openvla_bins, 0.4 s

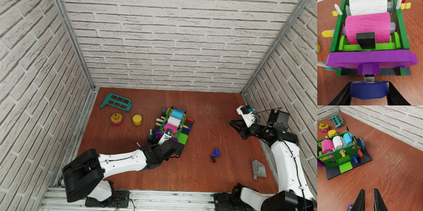R 361 86 777, -54 -19 82, 78 -48 40, 15. L 27 207 847, 20 -11 97, 90 41 -14, 50. Camera 905, 4 -61 -79

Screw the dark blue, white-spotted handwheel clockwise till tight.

128 128 128 128 128 128 40 128 128 128 151 88 160 100
